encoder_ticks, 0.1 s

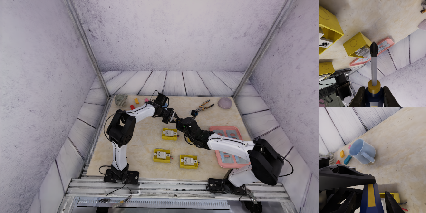R joints 51 84 46 4 24 56, 317 -31 170, 81 32 -48, -1 -83 -56, 39. L joints -28 109 79 -28 46 -98, 339 -11 150, 0 -81 -59, 82 -34 47, 22. Camera -186 57 890, 65 6 -76, 9 -100 0
2631,3000,2576,2088,2321,2680,39,1728,3285,2949,1731,2568,938,22

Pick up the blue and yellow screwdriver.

2631,3000,2576,2088,2321,2680,40,1728,3287,2949,1731,2571,938,8
